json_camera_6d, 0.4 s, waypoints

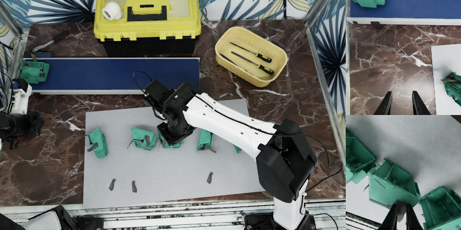R 12 62 824, -2 37 93, 82 -52 23, 14. L -393 20 781, 0 -3 100, 100 -2 0, 31. Camera 871, 0 -39 -92
{"right": {"position": [0.012, 0.062, 0.824], "rotation": [-0.574, -0.765, 0.292, 0.819, -0.525, 0.233], "gripper": 0.014}, "left": {"position": [-0.393, 0.020, 0.781], "rotation": [-0.017, -0.999, -0.034, 1.000, -0.016, -0.005], "gripper": 0.031}}

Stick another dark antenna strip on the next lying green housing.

{"right": {"position": [0.012, 0.064, 0.823], "rotation": [-0.574, -0.762, 0.299, 0.818, -0.523, 0.237], "gripper": 0.026}, "left": {"position": [-0.392, 0.020, 0.782], "rotation": [-0.014, -0.999, -0.042, 1.000, -0.014, 0.000], "gripper": 0.031}}
